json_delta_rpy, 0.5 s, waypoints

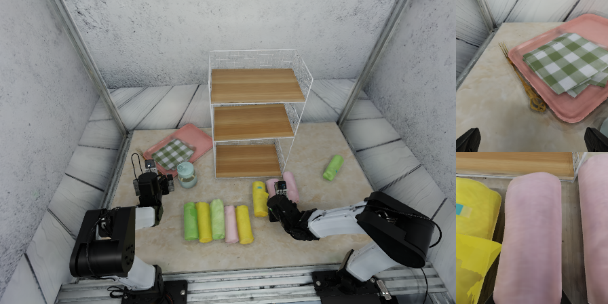R 283 -137 18, 74 2 -67, 3 -100 0, 37. L 393 348 85, 87 21 -44, 19 -98 -10, 93. Camera -117 77 830, 64 -3 -76, -6 -100 0

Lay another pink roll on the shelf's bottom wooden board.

{"right": {"position": {"x": 0.5, "y": -6.8, "z": 9.0}, "rotation": {"roll": -0.2, "pitch": -1.7, "yaw": -1.6}, "grip": 0.00}}
